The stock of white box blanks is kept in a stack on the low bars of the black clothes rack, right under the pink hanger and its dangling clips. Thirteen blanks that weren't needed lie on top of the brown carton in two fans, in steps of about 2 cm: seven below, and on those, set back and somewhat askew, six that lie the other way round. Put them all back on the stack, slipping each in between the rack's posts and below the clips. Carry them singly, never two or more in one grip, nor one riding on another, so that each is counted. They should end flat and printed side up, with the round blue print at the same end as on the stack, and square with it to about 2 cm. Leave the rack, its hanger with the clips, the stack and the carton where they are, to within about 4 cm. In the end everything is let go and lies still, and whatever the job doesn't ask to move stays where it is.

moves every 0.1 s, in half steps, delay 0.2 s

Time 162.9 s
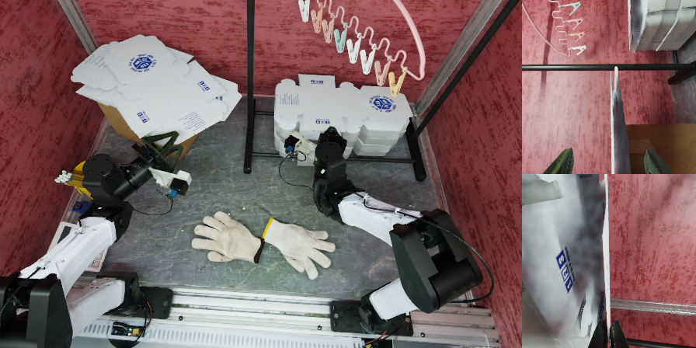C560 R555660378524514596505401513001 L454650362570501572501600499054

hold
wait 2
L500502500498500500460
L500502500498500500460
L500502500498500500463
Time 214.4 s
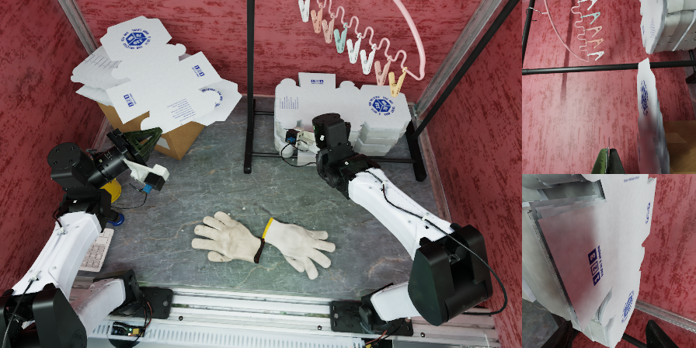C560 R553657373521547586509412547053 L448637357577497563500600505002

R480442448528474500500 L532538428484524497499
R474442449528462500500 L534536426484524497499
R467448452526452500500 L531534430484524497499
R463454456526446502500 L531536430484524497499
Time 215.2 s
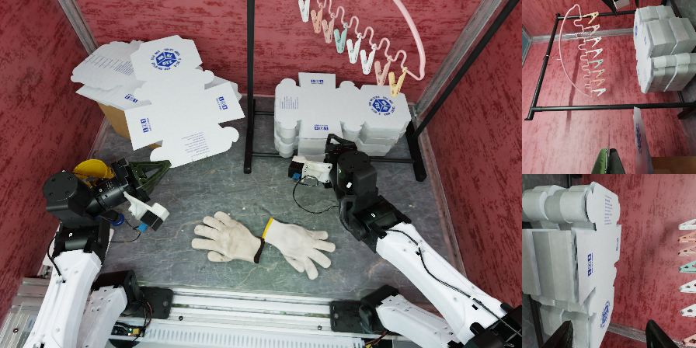C560 R548649356488530595497405530053 L456638335588497547500600505002

R458468445521436507500 L526536425482526497499
R455470442519436507500 L524536425482526499499
R455470440519436507500 L524534427484526499499
R458472436519436507500 L525534431484528499499
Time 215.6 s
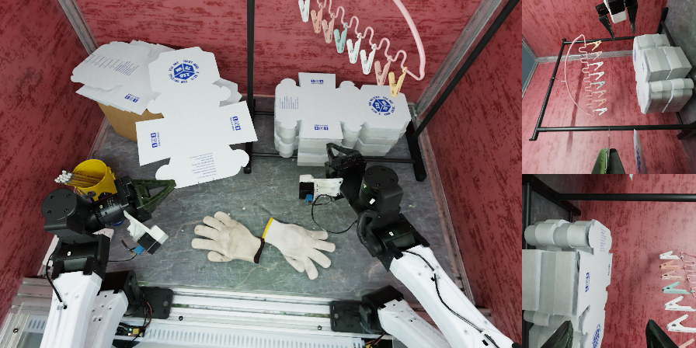C560 R545647349463523590494403522053 L460639323593498537500600505002

R460472435519436509500 L530534438486530500499
R462472433519436509500 L534532443486530500499
R462472431519434509500 L536530451488530500499
R465474428519434509500 L535528457490530500499
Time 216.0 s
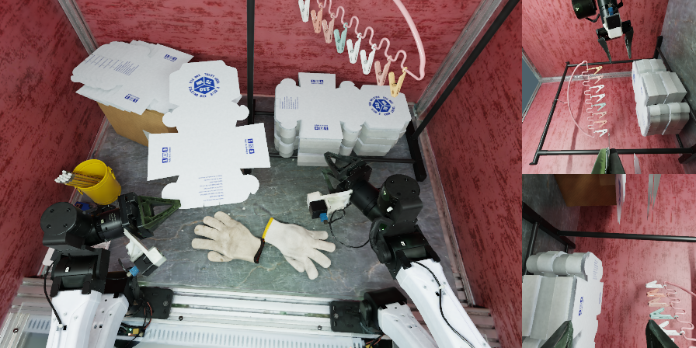C560 R542645342439515578493401514053 L465640312597498523501600505002

R471476428517436509500 L533528473489526502499
R475476429517438509500 L531528483489524502499
R479480440515444508500 L529528499489518502499
R482486448511450508500 L525524506491514503499
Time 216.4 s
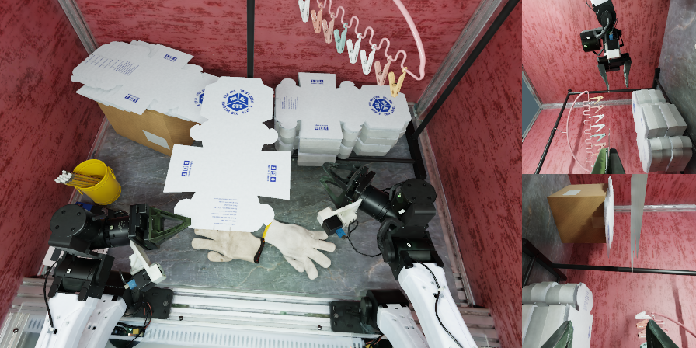C560 R539642334420506560496400505053 L471641303600499505501600503002

R479492464505460507500 L517520511496506501499
R479496480501470506500 L508516511
R467500493501480506500 L503514509
R459504502499488506500 L501514508
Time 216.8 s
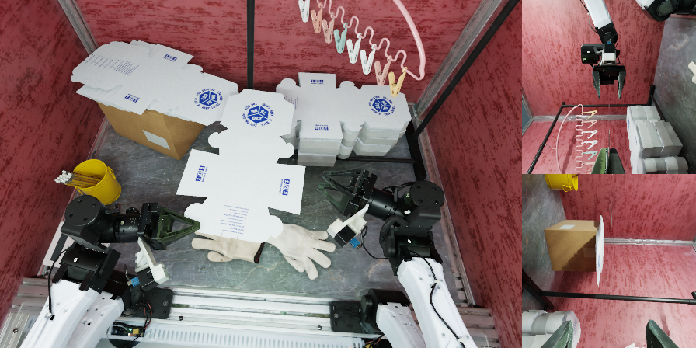C560 R537641330410501543498400500053 L474642303600500498500600499002

R463500502499492504500 L501516508
R472498510 L501516506
R477498517 L501516506
R477498517497504504500 L501512506
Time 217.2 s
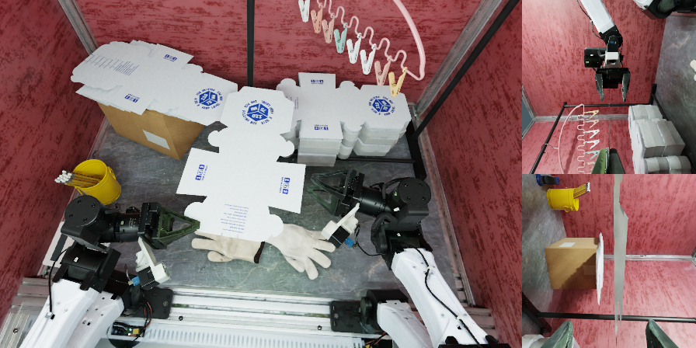C560 R531643330406500535500400500053 L474642303600499498501600500002

R481498517 L501506504
R489494517
R490492513498504502500
R488492512
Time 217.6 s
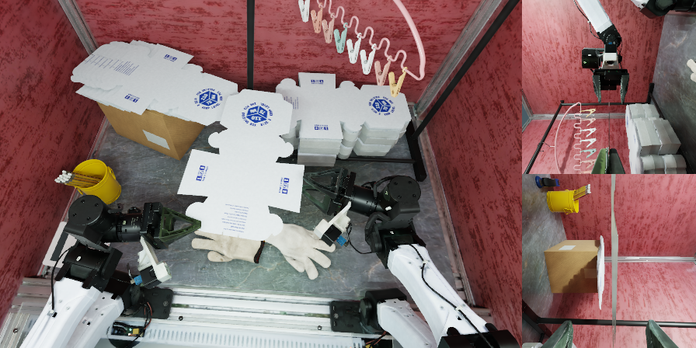C560 R527644331406500535500400501053 L474644304600500499500600498002

R484494514
R484492514
R492488515
R498484514
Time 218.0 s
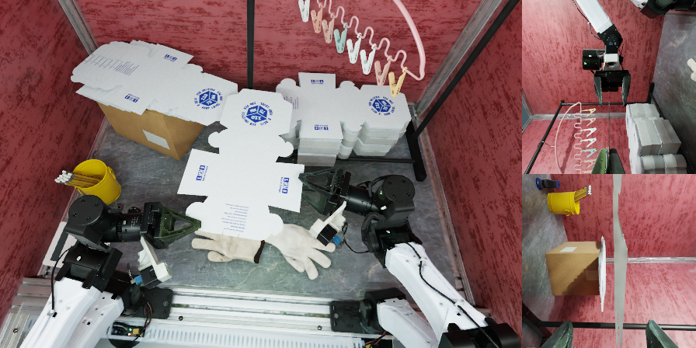C560 R524645331406501534500400503053 L474644304600500499500600499002

R500482512
R500482510
R500482510
R498482510
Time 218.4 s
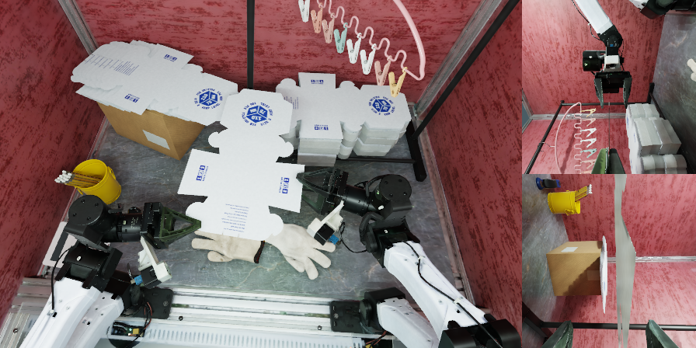C560 R524645331406501535500400503053 L474644304600500499500600499002

R499486508
R499494504
hold
hold
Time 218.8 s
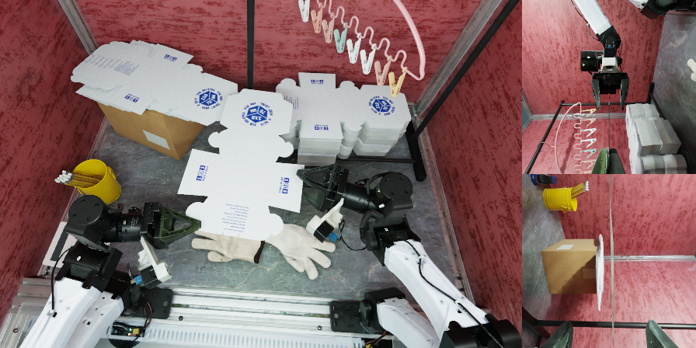C560 R524643332407500536501400501053 L474644304600500499500600499002

hold
hold
R500502500498498500460
R500502500498498500460
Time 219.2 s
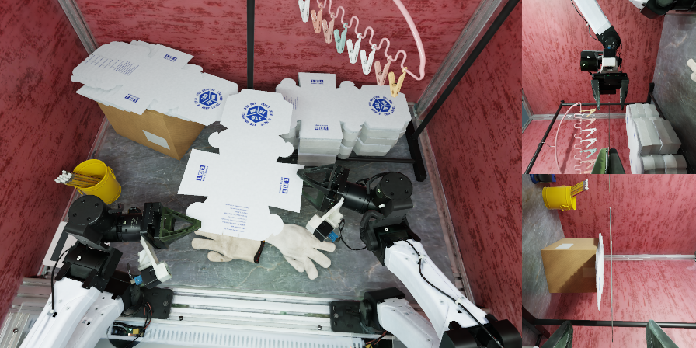C560 R524643333407500536501400501053 L474644304600500499500600499002

R500502500498498500464
R500500498500498500485
hold
hold
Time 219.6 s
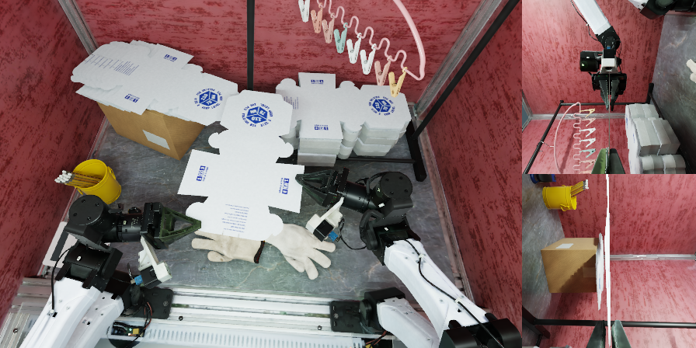C560 R524643333407500536501400501002 L474644304600500499500600498002

hold
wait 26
L500498500500500500540
L500498500500500500540
L500500500500500500540
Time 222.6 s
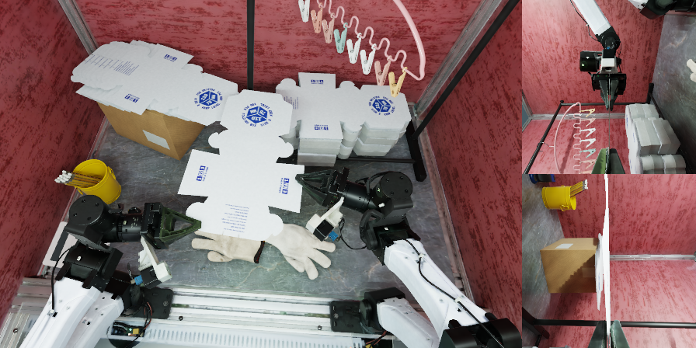C560 R524643332406500535501400501002 L474644304600500499500600499014

R504496513500508500499 L500504500498500502515
R504496515500510502499 L500506500496500501508
R504496513500510502499 L500506500
R504494513502508500499 L500506500
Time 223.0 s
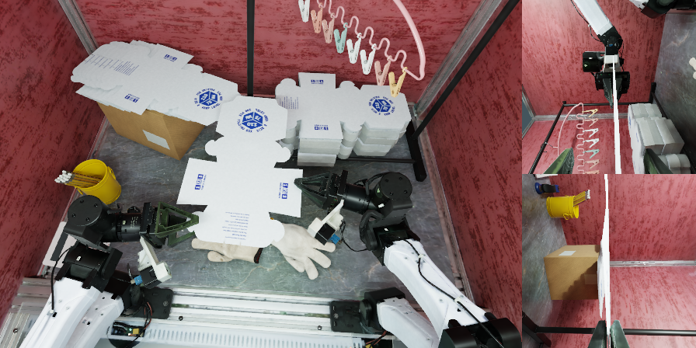C560 R523644331405500532500400502002 L474643304600499499501600501053

R504494511502506500499 L500506500
R503496507 L493506495496504501500
R501496504 L487506490496506501500
R508496499500502500499 L476504500496498501500
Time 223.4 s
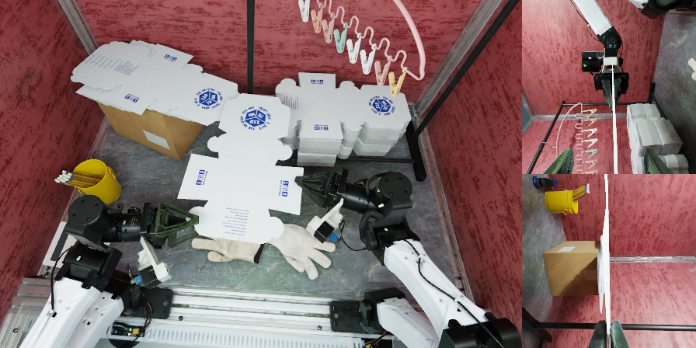C560 R524644332406500535501400502002 L474644304600500499500600499053

R515498494 L468504509496492501500
R530500501498512500499 L463502527496476501500
R541502507498522500499 L465498539498466500500
R546508517498534500499 L466494545500460500500
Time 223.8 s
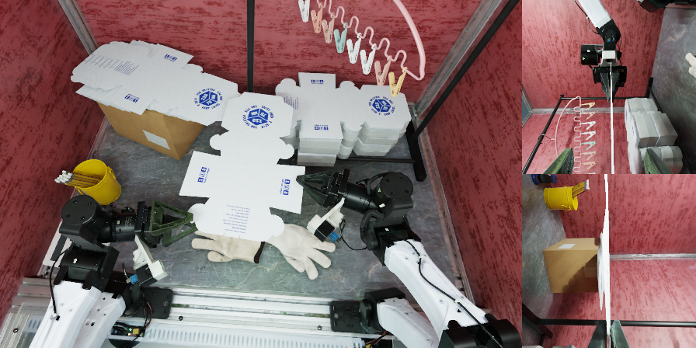C560 R526643333408500538501400502002 L470644307600500506500600497053

R548516530496544501499 L467492551500458500500
R546520540496552501499 L463488557498456500500
R547518546498556500499 L459484556500456500500
R547514548500558500499 L451482555502458500500
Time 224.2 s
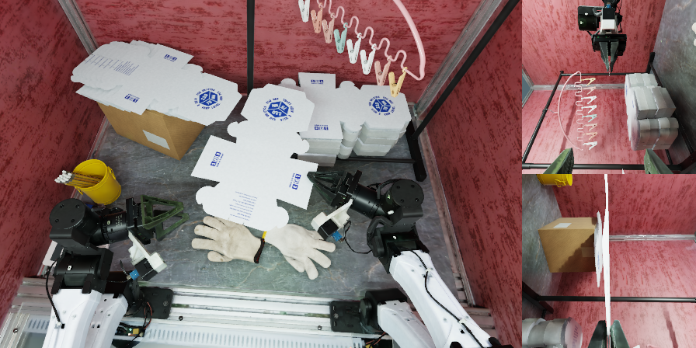C560 R533643336416499555502400502002 L465643314597500525500600498053

R545512546502558500499 L445482552502462500500
R546512544502556500499 L439482549502466500500
R548510544502558500499 L438482547502468500500
R550506544504558501499 L438482547500472500500
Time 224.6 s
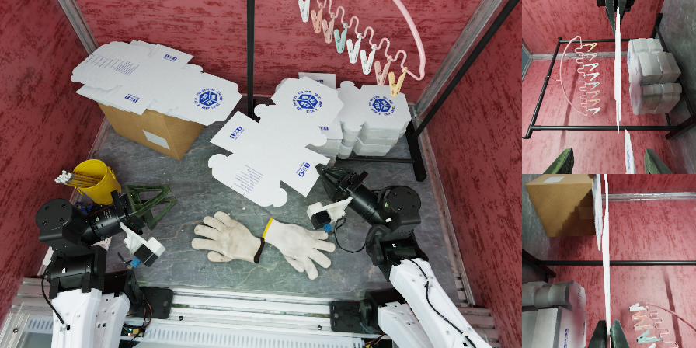C560 R539645342434499575503400502002 L456640322588500547500600499053

R550504540506558499499 L438480543502474500500
R552504541506558501499 L436476542502472500500
R552498541508558501499 L433476542502472500500
R551494538508558501499 L431472542502468500500
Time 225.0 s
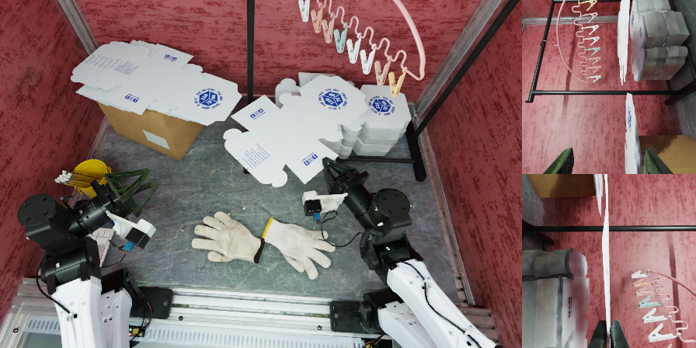C560 R544647347456500590503400502001 L445637331578500562501600498053

R551488537510558502499 L428472543502466500500
R549484536512558502499 L426472543500462500500
R547478536514558504499 L422470546500456500500
R543472537514556504499 L417470548498450498500
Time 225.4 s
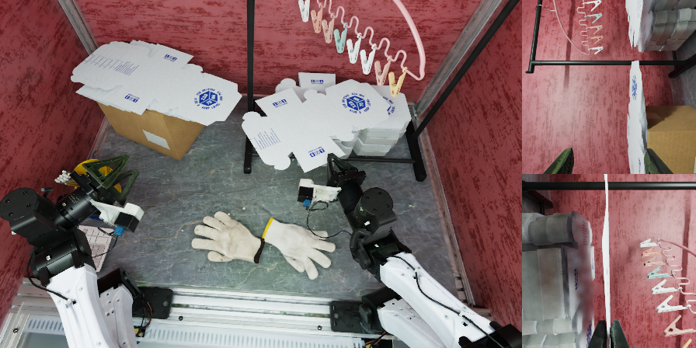C560 R549652353480504598502400504001 L434633337567500574501600498053

R538462539515554506499 L415474547498446498500
R532462542515548506499 L416476541496444497500
R523470544511544506499 L415474535494442497500
R514478551507534507499 L419472525496440497500
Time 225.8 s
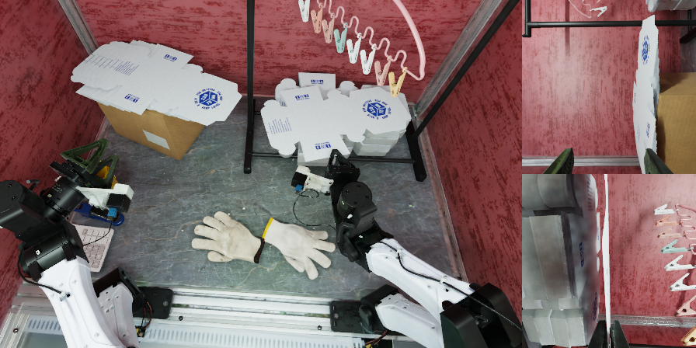C560 R553654358505506600500400506001 L424628343548500588501600499053

R507482558505528507499 L422474520496440497500
R504484565503520509499 L425478510496442497500
R501488569498514510499 L429474503496442497500
R504492565496508510499 L435466492498442500500
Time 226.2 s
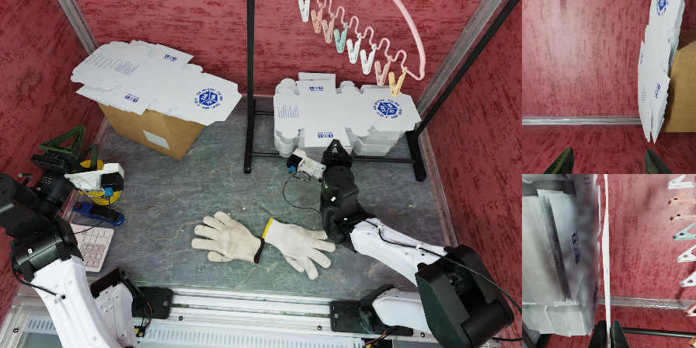C560 R554655367521508598500400508001 L413623346523501597502600498053

R507498560494506509499 L440462484500446500500
R504504539495502507499 L452474486500458500500
R497508530495498505499 L456478485502462500500
R494508523495496505499 L464480486502468500500
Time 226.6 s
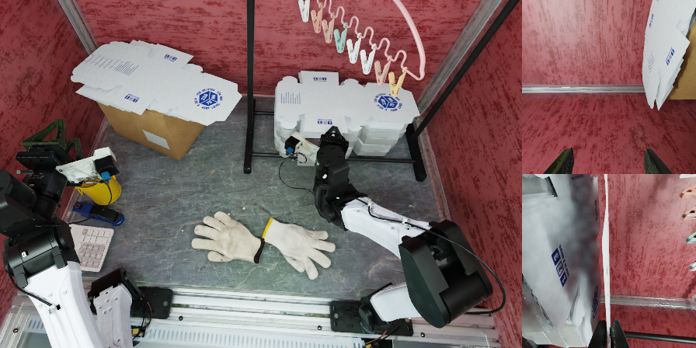C560 R555655376526511596504401511001 L406617345500502600503600498054

R496504524497496506499 L470472483504470503500
R495498519499496506499 L472466483506474503500
R494494515501496506499 L476470484506478503500
R492494511501496504499 L478476486504480503500
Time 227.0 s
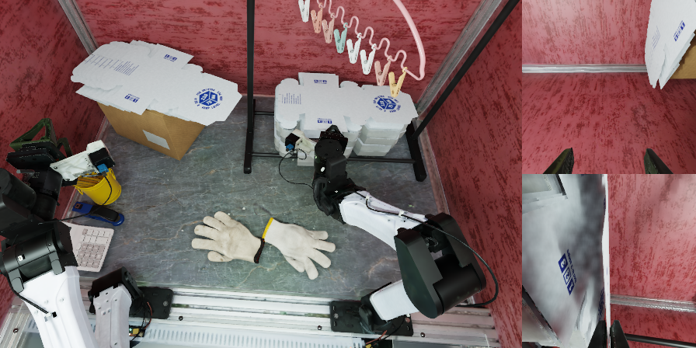C560 R556657378527515595504401514001 L403614343488502599503600498054

R492496511503496505499 L482480487504482503500
R494496509504496503499 L484478487504484503500
R492496509504494503499 L484476487506484503500
R494492509504496503499 L486476488506486503500
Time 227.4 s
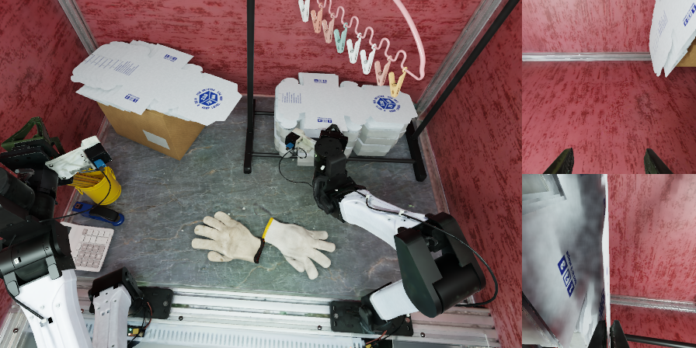C560 R556658378527515595505401515001 L400613342480503598503600498054

R495494507 L489480492506490503500
R495494505 L491484492506492503500
R498496502 L495486495506494503500
R500494500 L496486497506496503500
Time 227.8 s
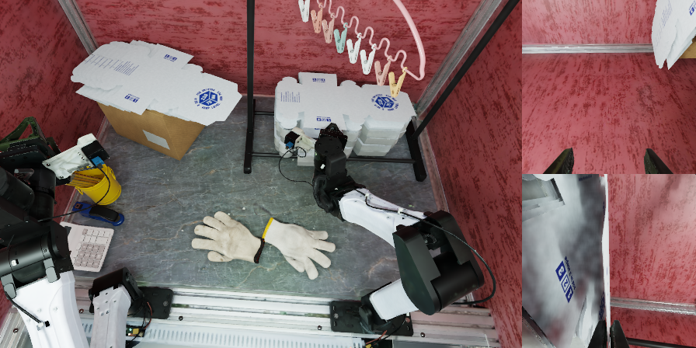C560 R555658379525515596505401514001 L399611340476503597503600498054

R500496500 L496486497506498503500
R500496500 L497486495506498503500
R502496500 L498486498506498503500
L498486498506498503500
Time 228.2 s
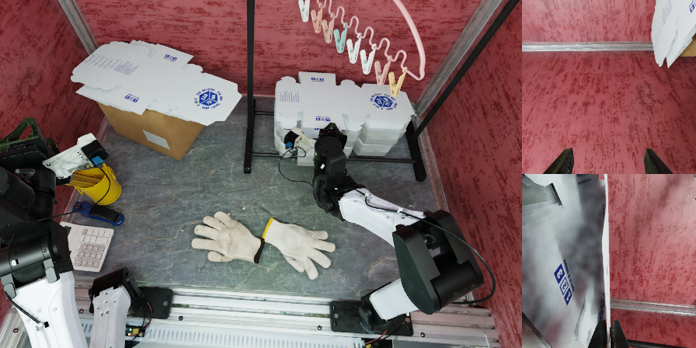C560 R555657380524515596505401514001 L399611340475503597503600498054

L498488498
L498488498
L500492500
L500496500
L500498500
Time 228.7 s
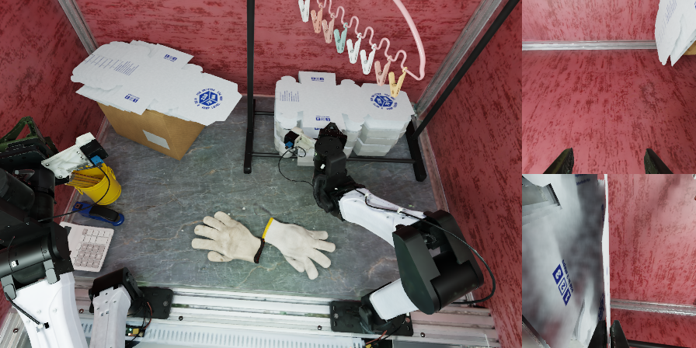C560 R555657380524514596506401513001 L399610340474501597502600500054

hold
hold
hold
R500500500500500500540
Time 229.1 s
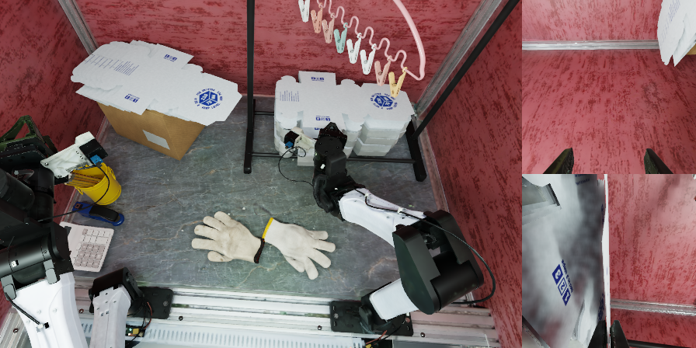C560 R555657380524514596506401513001 L399610340474500597501600500054

R500500498500500500540
R500500498500500500540
R500500498500500500514
R500500498500500500507
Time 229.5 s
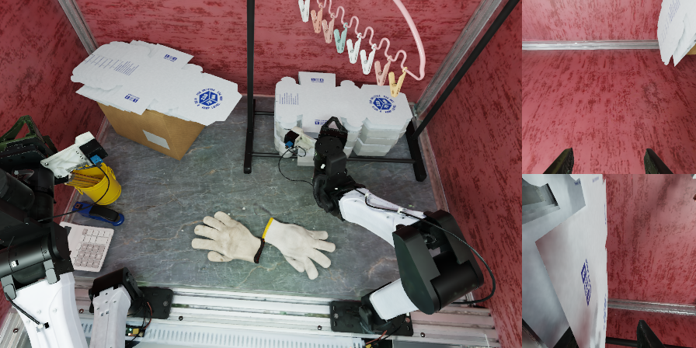C560 R555657380524514596506401513046 L399610340474500597501600500054

hold
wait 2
R500518498482500501500
R503534496465498503500
R505540495451498504500
